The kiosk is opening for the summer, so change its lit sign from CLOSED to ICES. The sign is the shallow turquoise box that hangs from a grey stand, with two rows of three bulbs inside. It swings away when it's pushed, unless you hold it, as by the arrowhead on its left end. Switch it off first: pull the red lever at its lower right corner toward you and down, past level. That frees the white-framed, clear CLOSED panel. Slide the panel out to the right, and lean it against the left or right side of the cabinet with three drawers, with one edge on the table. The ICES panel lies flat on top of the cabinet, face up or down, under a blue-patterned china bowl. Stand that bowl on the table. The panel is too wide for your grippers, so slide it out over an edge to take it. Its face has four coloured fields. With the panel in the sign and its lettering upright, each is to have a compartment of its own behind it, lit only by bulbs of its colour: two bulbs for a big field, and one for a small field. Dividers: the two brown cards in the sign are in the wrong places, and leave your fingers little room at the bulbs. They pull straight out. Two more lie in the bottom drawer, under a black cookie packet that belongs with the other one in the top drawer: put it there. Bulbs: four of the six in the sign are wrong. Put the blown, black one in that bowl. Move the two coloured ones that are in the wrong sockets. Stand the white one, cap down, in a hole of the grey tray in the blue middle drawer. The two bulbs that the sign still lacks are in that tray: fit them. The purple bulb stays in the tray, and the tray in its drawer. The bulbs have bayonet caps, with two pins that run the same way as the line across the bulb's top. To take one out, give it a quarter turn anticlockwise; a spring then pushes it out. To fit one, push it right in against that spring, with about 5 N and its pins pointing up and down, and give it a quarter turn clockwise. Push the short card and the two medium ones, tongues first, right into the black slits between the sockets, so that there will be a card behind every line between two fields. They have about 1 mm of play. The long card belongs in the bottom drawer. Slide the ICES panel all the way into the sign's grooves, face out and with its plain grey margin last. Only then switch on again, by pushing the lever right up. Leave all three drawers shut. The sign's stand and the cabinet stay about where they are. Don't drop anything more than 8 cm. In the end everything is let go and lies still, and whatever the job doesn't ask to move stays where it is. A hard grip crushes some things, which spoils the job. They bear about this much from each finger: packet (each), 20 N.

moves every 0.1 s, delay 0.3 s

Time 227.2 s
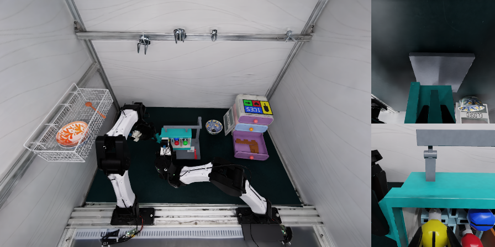C551 R481677364499504600600499502024 L465688371542591498501502600010

R502495509
R502495508
R502495508
R502495508 L500500498
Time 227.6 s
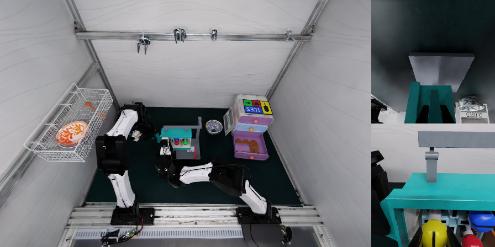C551 R481677364498504600600498502024 L465688371542591498501501600010

R502495507 L500500498
R502496507 L500500497
R503496506 L500500496
R503496505 L500500495
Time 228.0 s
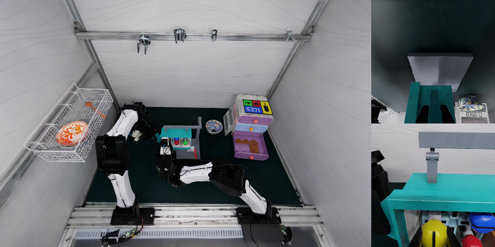C551 R481677365497504600600498503024 L465688372542591499502500600010

R502496504 L500500495497499500490
R502497504 L500500494497499500490
R502497504 L500500494497499500490
R502497504 L500500494497499500490
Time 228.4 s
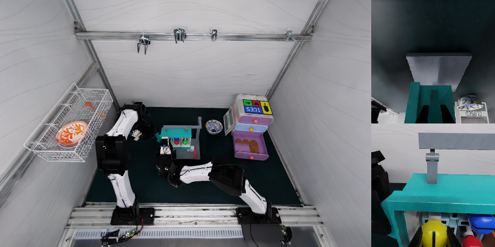C551 R481677365497503600600498503024 L465688372542591500502499600010

R502497504 L500500494497499500490
R503497504 L500500495497499500490
R502497504 L500500495497499500490
R502497504 L500500495497499500490
R502497504 L500500495497499500490
R503497504 L500500495497499500490
R501499498 L500500495497499500490
R501502493500502500490 L500500495497499500490
R501502494 L500500495497499500490
R501503491 L500500495497499500490
R501503488499503499490 L500500495497499500490
R501504485499503499490 L500500495
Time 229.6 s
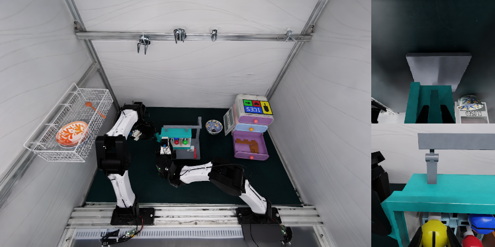C551 R481677365497503600600499503024 L465688372542591500502499600010

R501505484499504499490 L500500497
R501505485499504499490
R501504489499503498490 L500500502
R501504492499502498490 L500500504
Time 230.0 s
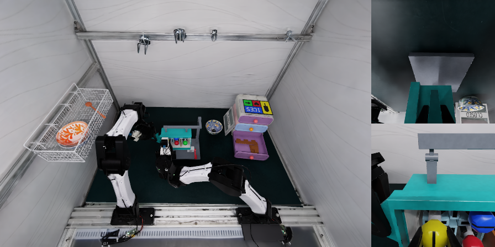C551 R480677364498503600600499502024 L465688371541591498501502600010

R501504495499501497490 L500500505503501500490
R500506494499500496490 L500501508505501500490
R499506494499500496490 L500500508505501500490
R499506493499500497490 L500500508505501500490
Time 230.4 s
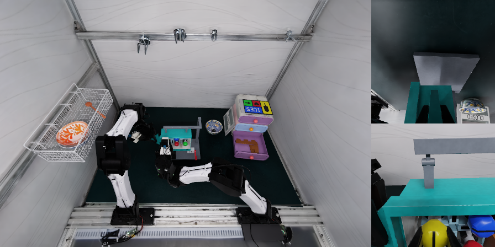C551 R481676364500502600600501500024 L465688368541591495499506600010

R499506493499500497490 L500501508505501500490
R499506492499500497490 L500501508505501500490
R499506492499500497490 L500500507504501500490
R500506492499500497490 L500500505503501500490
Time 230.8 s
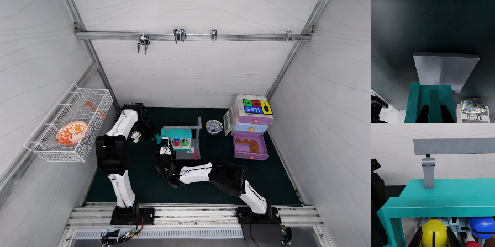C551 R481676365499502600600501501024 L465688369541591495500506600010

R500506492499500497490 L500500504
R500505492499500497490 L500500503
R501505494499501497490 L500500503
R501505495499501497490 L500500503
